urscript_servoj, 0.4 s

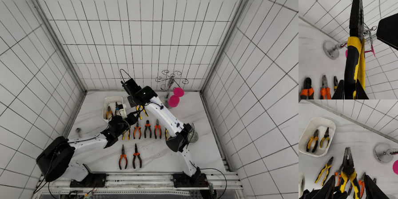R joints 46 124 145 -76 20 15, 392 22 298, 62 16 -77, 38 -92 12, 49. L joints -41 85 38 39 -4 -57, 345 15 219, 79 -60 -13, -24 -50 83, 16. Camera -116 -55 899, 65 0 -76, 0 -100 0
servoj([0.7987, 2.1627, 2.5225, -1.3274, 0.3474, 0.2612]) # right
rq_move(121) # right
servoj([-0.7213, 1.4878, 0.6708, 0.6831, -0.0757, -1.0025]) # left
rq_move(211) # left

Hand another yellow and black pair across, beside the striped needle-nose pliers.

servoj([0.7628, 2.1434, 2.4329, -1.2067, 0.2708, 0.2054]) # right
rq_move(118) # right
servoj([-0.7212, 1.4916, 0.6704, 0.6745, -0.0736, -1.0038]) # left
rq_move(255) # left
